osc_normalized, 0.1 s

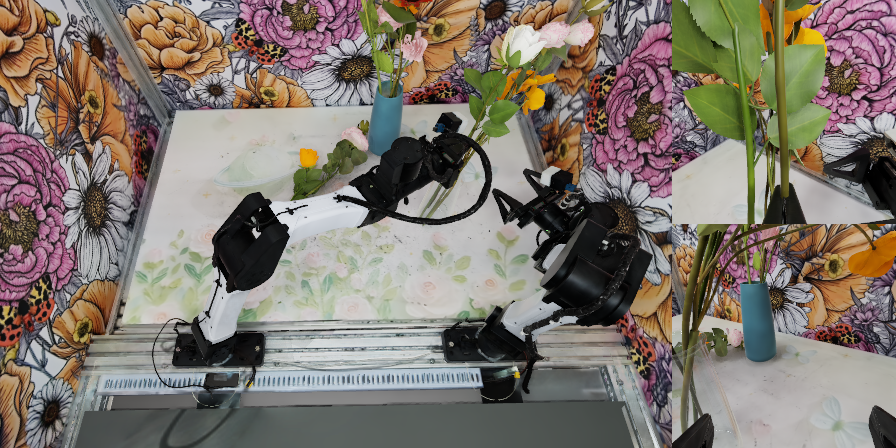R 318 -368 185, 85 53 0, 53 -85 -1, 95. L 340 -237 299, 52 -85 1, -85 -52 5, 2. Camera -160 22 888, 48 1 -88, -1 -100 -2

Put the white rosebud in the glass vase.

[0.000, 0.000, 0.000, 0.000, 0.000, 0.000, -0.99, -0.003, 0.002, 0.002, 0.000, 0.000, 0.000, 0.42]
